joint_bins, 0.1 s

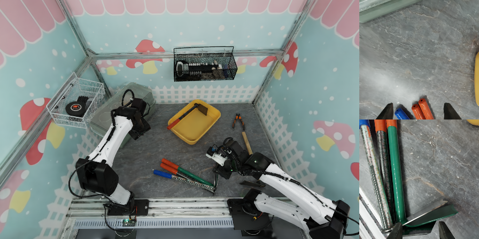R joints 41 53 45 -55 -9 -11, 152 -140 145, 24 41 -88, 81 -59 -5, 36. L joints -13 90 89 -73 -7 -52, 325 250 202, 26 5 -96, 64 -76 13, 53. Camera -122 42 882, 62 0 -78, -1 -100 0

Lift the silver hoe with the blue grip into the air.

142 130 126 134 132 133 96 128 128 128 128 128 128 143
